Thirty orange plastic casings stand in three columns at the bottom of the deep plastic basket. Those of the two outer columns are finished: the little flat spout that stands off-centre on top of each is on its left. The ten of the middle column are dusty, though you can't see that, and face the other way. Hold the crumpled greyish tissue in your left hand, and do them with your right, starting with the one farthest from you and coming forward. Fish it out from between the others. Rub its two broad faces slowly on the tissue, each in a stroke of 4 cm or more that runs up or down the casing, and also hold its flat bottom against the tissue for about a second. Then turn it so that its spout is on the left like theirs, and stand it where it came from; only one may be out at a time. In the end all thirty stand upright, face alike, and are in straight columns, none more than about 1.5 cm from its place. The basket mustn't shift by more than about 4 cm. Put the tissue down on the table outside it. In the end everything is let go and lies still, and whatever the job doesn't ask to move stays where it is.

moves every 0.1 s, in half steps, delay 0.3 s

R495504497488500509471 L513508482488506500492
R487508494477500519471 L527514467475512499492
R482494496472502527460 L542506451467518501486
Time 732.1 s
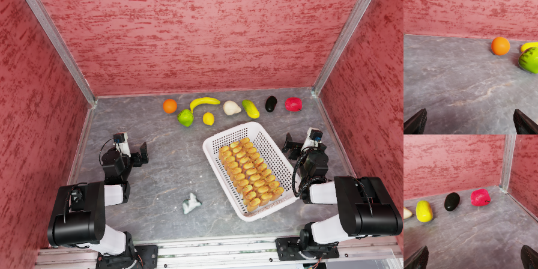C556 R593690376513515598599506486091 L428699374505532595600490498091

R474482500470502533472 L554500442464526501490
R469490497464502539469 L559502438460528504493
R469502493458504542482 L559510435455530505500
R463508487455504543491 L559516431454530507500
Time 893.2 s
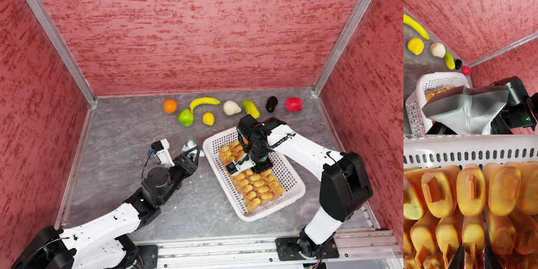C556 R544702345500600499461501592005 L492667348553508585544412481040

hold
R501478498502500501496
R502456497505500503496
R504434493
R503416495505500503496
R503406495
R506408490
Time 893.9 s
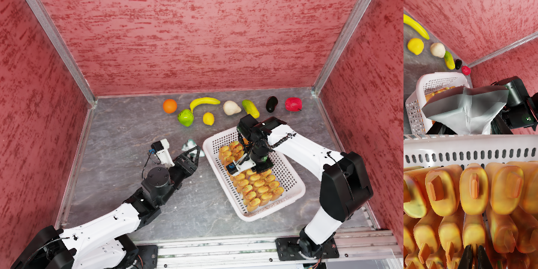C556 R544699344500600499461501592005 L492667348553508585544412481040

R509404485502500501496
R510398483503500502496
R506386483515496509496
R500378481527494517496
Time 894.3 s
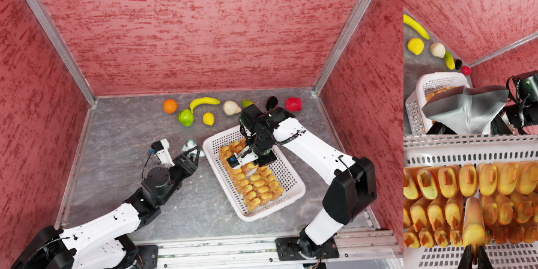C556 R544686345498600502461498592005 L492667348553508585544412481040

R476404485532486520496
R451430496536478522496
R423462511536470522496
R404480526538466523496
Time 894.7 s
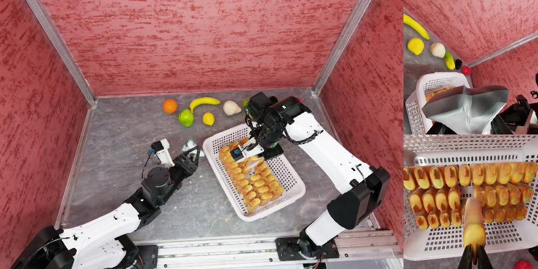C556 R544669344491599513461484591005 L492667348553508585544412481040

R427490528529476518496
R423484530534476521496
R414478534536474525496
R427478528533478523496
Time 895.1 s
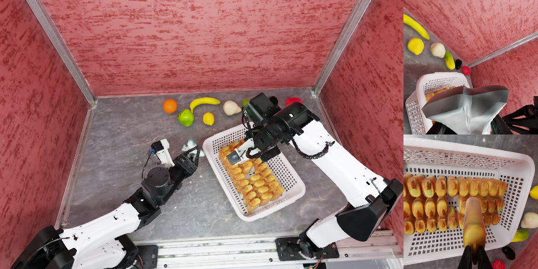C556 R534667344481595523449470581005 L492667348553508585544412481040

R419478521533474523496
R412480514533468523496
R408486493528464519496
R416490484521468515496
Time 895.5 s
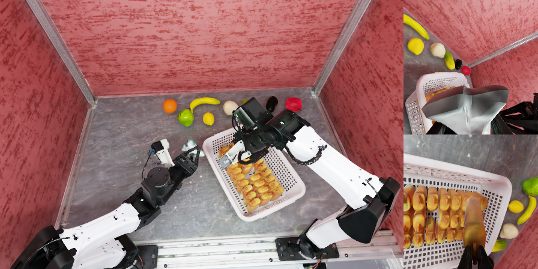C556 R525668347471591531443458571005 L492667348553508585544412481040

R433490480516474512496
R445492483513480510496
R458494488509484508496
R463488491507488507496
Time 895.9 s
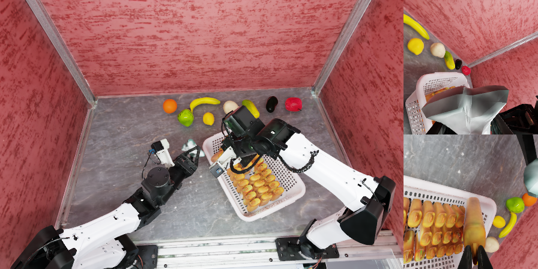C556 R514669344462587531434451557005 L492667348553508585544412481040

R465484495507492507496
R463482496506494506496
R462480498506496506496
R465476500506496506496
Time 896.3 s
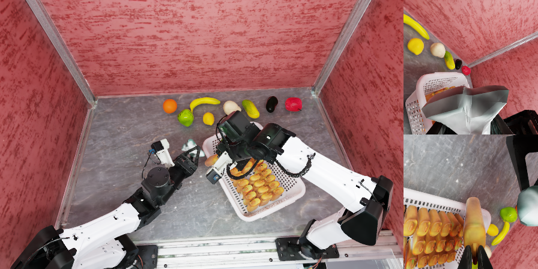C556 R510670341460587530431450552005 L492667348553508585544412481040

R468474499506498506496
R472474499506500506496
R476478501504500505496
R482484503504502505496
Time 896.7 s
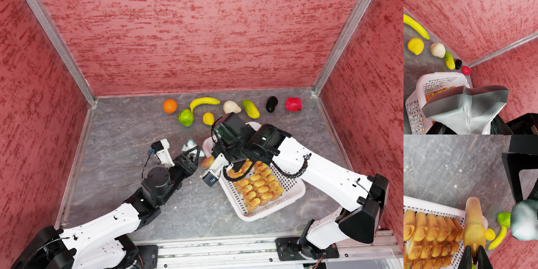C556 R507669340459586529429450549005 L492667348553508585544412481040

R485486505504502505496
R487486506504502505496
R485486505504502505496
R485486505504502505496
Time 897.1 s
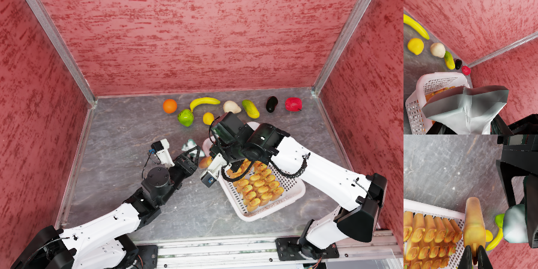C556 R506668339458586528429450548005 L492667348553508585544412481040

R487486506504502505496
R490490505504504505496
R494494506502504504496
R495496504
R497496505
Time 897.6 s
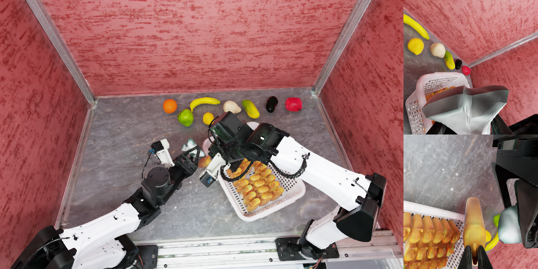C556 R505667339458586529429449548005 L492667348553508585544412481040

R498498503
hold
hold
hold
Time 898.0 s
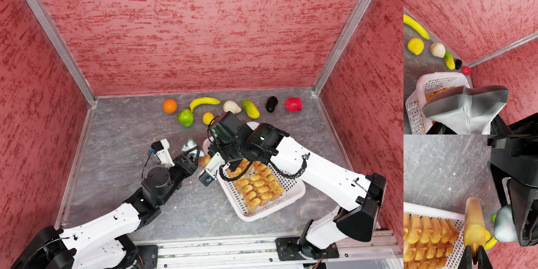C556 R504667340457585530430447549005 L492667348553508585544412481040

hold
R491492506501498498496
R481484512
R475476518501496498496
R476478516
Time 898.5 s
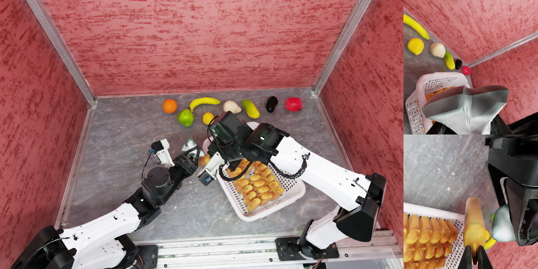C556 R504666340457585531431447549005 L492667348553508585544412481040

R485470509504496500496 L504500498
R491464504507496504496 L507500497
R497460501507494507496 L509502494
R499456497507494507496 L508504495
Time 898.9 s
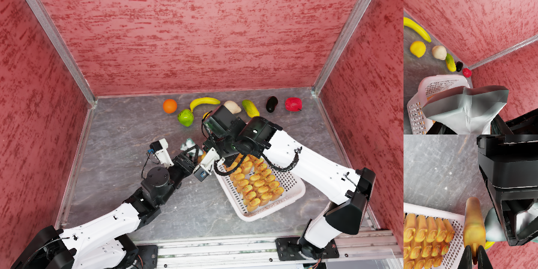C556 R501665342460587529429451550005 L491666349550507586544412481040

R502452497506496509496 L505508496
R502450497508496510496 L502510497497502505490
R503446495508496510496 L501512498497500505490
R503444495510496511496 L501512498497500505490
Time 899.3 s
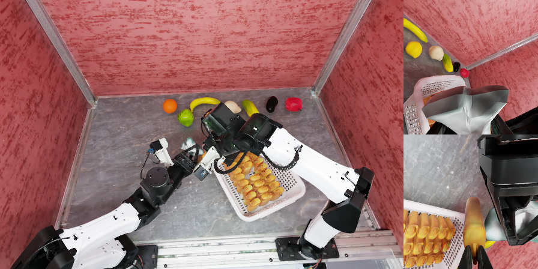C556 R502663341461588528428452550005 L492665349552505585542412479040

R506440494510496511496 L501510498
R506440494510496511496 L500508500
R506436494511496513496 L500506500
R506436494511494513496
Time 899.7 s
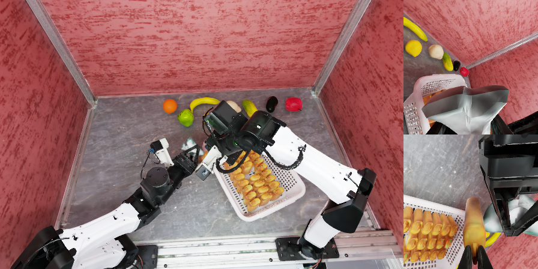C556 R504660340462588527427453551005 L492666348553506585543412480040

R506434494512496515496
R509432494512496515496
R516434489514496516496
R525438482514496516496
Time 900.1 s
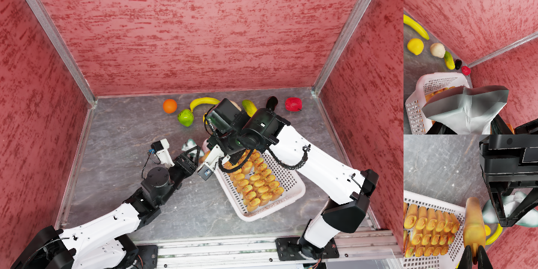C556 R506657339463589527427454551005 L492666348553508584544412480040

R520414486517496522496 L498498503
R512398491521496527496 L498496503
R467388520523496531496 L499496502
R432384543525496532496 L498490503
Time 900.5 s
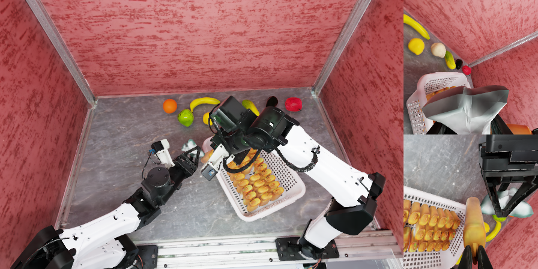C556 R509652336461587528428451550005 L492667348553508584545413481040

R417434552520496524496 L498480503505498491490
R414496553512496515496 L498478503505498491490
R424534547507496507496 L498478503505498491490
R433546544507498507496 L498480503504498493490
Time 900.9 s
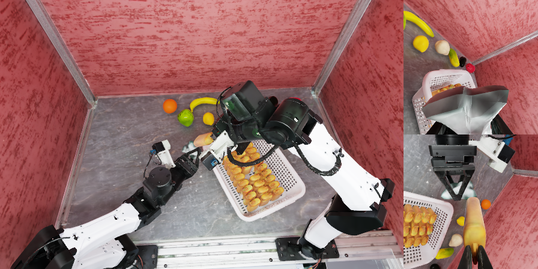C556 R500632342445573540440432541005 L492669348553512584547414482040

R438554540506498509496 L496482502504498493490
R443562536506498506496 L496486502503498495490
R469562521504498505496 L499490502
R492564502 L499494502
